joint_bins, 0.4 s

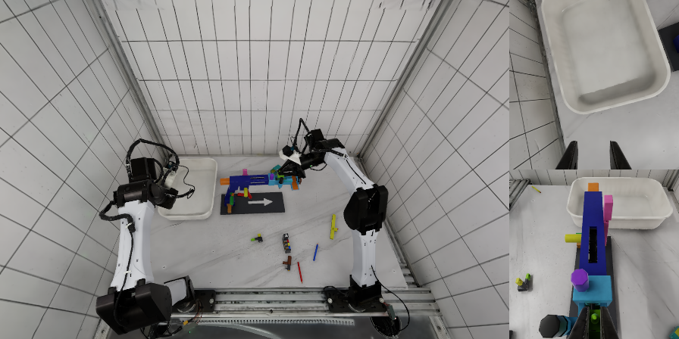R joints 13 126 122 -67 -58 -66, 428 -51 234, -4 86 -52, 100 4 0, 8. L joints 15 71 78 -65 2 30, 291 374 264, 52 10 -85, -23 -94 -25, 21. Camera -120 61 893, 65 0 -76, 0 -100 0

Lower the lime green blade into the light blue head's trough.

128 128 119 137 127 129 0 128 128 128 128 128 128 58
